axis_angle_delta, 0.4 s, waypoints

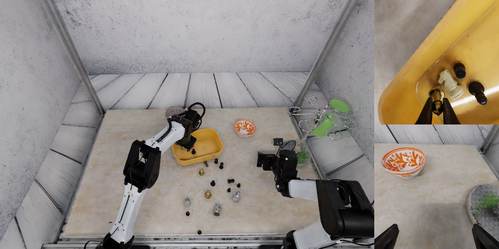R 392 -319 81, 88 -7 -48, -5 -100 5, 96. L 471 80 49, 31 4 -95, -50 -84 -20, 12. Camera -122 55 887, 66 1 -76, 0 -100 -1

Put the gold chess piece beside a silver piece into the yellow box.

right position: 0.0 0.0 0.0
left position: 0.0 0.2 -0.8; rotation: 0.76 0.56 -0.34 1.7; gripper: 0.0
